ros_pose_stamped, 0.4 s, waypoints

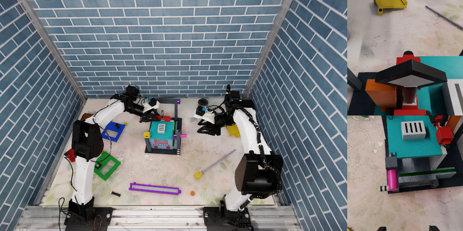R 325 -200 233, 16 72 -68, 98 -17 4, 39. L 444 11 157, -6 -87 -50, -100 7 0, 25. Camera -120 -86 875, 63 1 -78, 0 -100 -2
right_pose: {position: {x: 0.3248, y: -0.2000, z: 0.2332}, orientation: {x: -0.696, y: -0.595, z: -0.320, w: 0.243}}
right_gripper: {position: 0.0394}
left_pose: {position: {x: 0.4438, y: 0.0107, z: 0.1574}, orientation: {x: 0.589, y: -0.633, z: 0.341, w: 0.368}}
left_gripper: {position: 0.0251}

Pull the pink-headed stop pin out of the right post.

right_pose: {position: {x: 0.3157, y: -0.1810, z: 0.2194}, orientation: {x: -0.678, y: -0.628, z: -0.282, w: 0.258}}
right_gripper: {position: 0.0400}
left_pose: {position: {x: 0.4439, y: 0.0107, z: 0.1574}, orientation: {x: 0.590, y: -0.633, z: 0.340, w: 0.368}}
left_gripper: {position: 0.0000}
